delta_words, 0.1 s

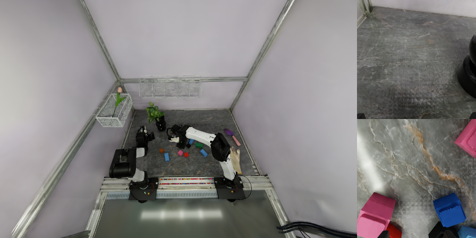R 20 830 386, -7 100 3, 31 -1 95, 51. L -288 808 496, -14 44 89, 99 -3 17, 94. Camera 900, 0 78 63, 100 0 0

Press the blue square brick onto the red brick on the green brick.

R right 9 up 5 away 15 tipnear 1 ccw 15 tipright 3 open 2 L right 0
